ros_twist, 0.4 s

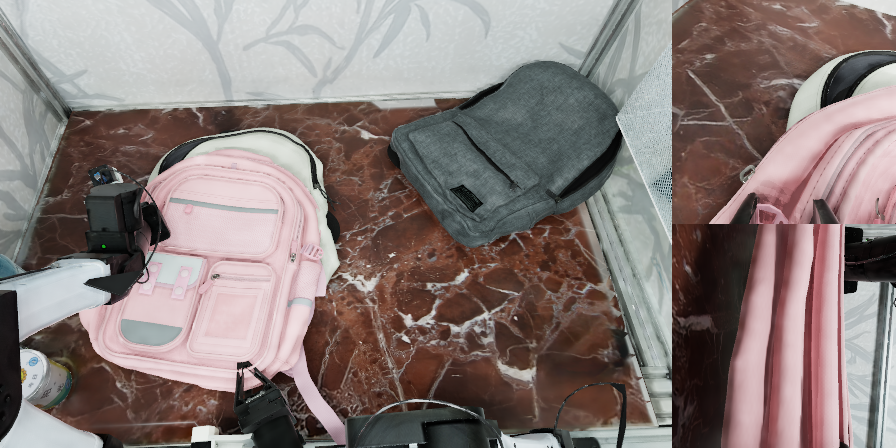R 142 114 65, 89 43 -13, 11 7 99, 42. L 424 327 74, 74 26 -62, 37 -93 6, 27. Camera -7 -26 789, 48 0 -87, -4 -100 -2

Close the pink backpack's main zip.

right_twist: {linear: {x: 0.000, y: 0.000, z: 0.000}, angular: {x: 0.00, y: 0.00, z: 0.00}}
right_gripper: {position: 0.001}
left_twist: {linear: {x: 0.000, y: 0.000, z: -0.017}, angular: {x: 0.00, y: 0.00, z: 0.00}}
left_gripper: {position: 0.026}
